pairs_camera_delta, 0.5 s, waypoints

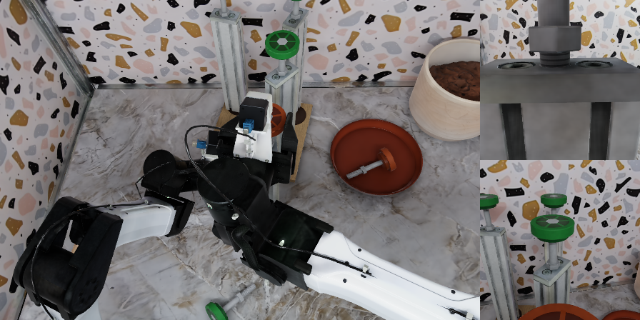R 41 -63 583, 25 -82 52, 96 18 -20, 58. L 52 9 699, 97 -14 -20, 2 86 -51, 61. Camera 853, -8 -51 -85

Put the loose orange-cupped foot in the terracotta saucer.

R: position x=-19 y=+12 z=-5 rotation rx=-4.4 ry=-26.1 rz=-45.3 grip=-40 | L: position x=+0 y=+0 z=+0 grip=-40
